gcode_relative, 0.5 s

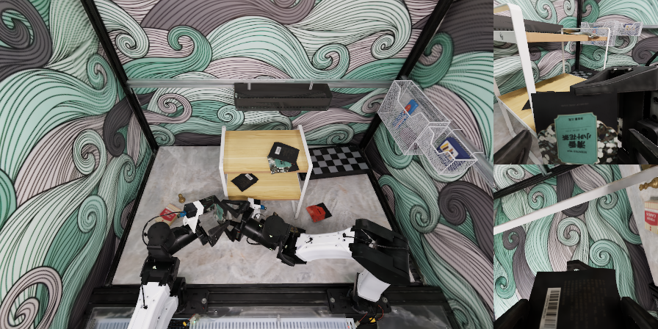R 214 148 241, 49 87 6, -22 19 -96, 87. L 208 165 244, 61 -80 1, -80 -60 5, 92. Camera -131 74 890, 64 0 -76, 0 -100 0

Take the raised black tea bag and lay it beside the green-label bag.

T1 G91 G1 X0.0 Y0.0 Z0.0 A0.0 B0.0 C0.0 S82.2
T2 G91 G1 X0.9 Y-1.0 Z-0.9 A0.0 B0.2 C-0.1 S79.9
